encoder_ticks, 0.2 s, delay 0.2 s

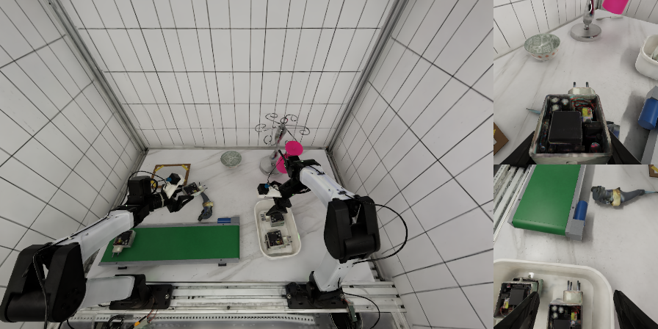R joints 9 102 77 -68 -43 -93, 293 -143 141, -14 67 -73, 98 20 -1, 77. L joints 0 79 37 2 41 30, 346 188 142, 56 -67 -48, -77 -64 -1, 59. Camera -54 -65 800, 65 0 -76, 0 -100 0
2149,3212,2928,1276,1557,990,77,2043,2952,2473,2072,2518,2384,59

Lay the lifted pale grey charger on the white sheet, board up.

2076,3195,2882,1259,1645,918,78,2100,3037,2484,2189,2469,2315,45
